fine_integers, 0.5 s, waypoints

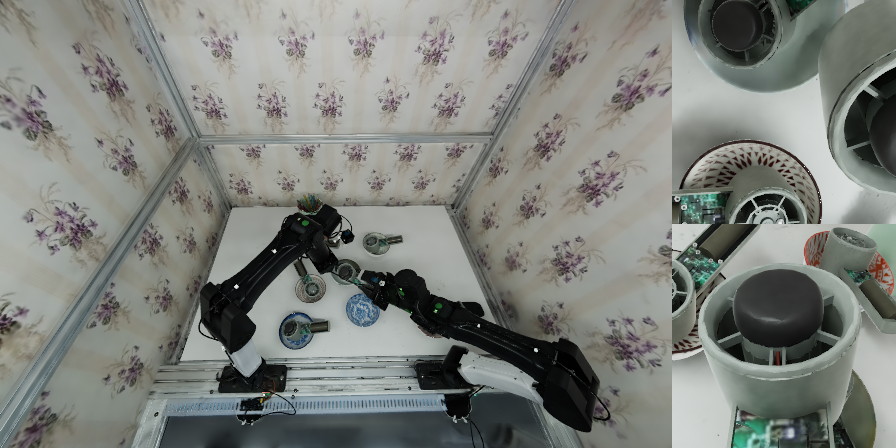R 235 -46 185, 59 66 -46, 80 -50 32, 36. L 282 77 223, 17 -19 -97, -84 -54 -4, 37. Camera -122 58 896, 65 -2 -76, -2 -100 1
23505,-4610,18515,-20551,-14199,-14766,3557,28169,7721,22302,26521,-14670,3810,3703

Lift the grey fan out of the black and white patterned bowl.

18184,-9128,13832,-21858,-12865,-10853,0,27276,11627,22196,24291,-19750,2770,3687
